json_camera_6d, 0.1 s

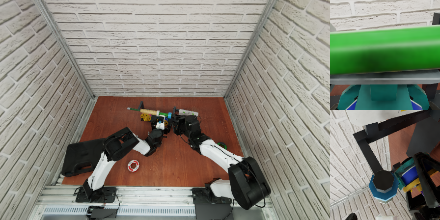R 55 58 833, -49 -38 79, -10 92 38, 55. L -14 65 943, 21 -74 64, 98 20 -9, 79. Camera 881, 0 -63 -78
{"right": {"position": [0.055, 0.058, 0.833], "rotation": [0.867, -0.102, 0.487, -0.105, 0.919, 0.379], "gripper": 0.055}, "left": {"position": [-0.014, 0.065, 0.943], "rotation": [0.061, -0.647, -0.760, 0.976, 0.198, -0.090], "gripper": 0.079}}

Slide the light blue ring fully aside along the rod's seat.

{"right": {"position": [0.055, 0.058, 0.833], "rotation": [0.867, -0.102, 0.487, -0.105, 0.919, 0.379], "gripper": 0.056}, "left": {"position": [-0.019, 0.064, 0.942], "rotation": [0.002, -0.655, -0.756, 0.979, 0.156, -0.132], "gripper": 0.068}}
